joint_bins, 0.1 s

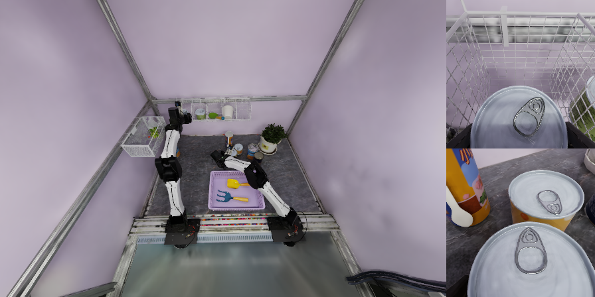R joints 45 151 122 -38 58 64, 496 -11 30, 75 -46 -48, -53 -85 -2, 89. L joints 4 129 132 -21 5 1, 659 337 320, 95 -2 -31, -2 -100 1, 74. Camera -121 59 877, 63 -1 -77, -2 -100 -1

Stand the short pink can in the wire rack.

128 128 128 128 128 128 255 128 128 127 129 128 128 172
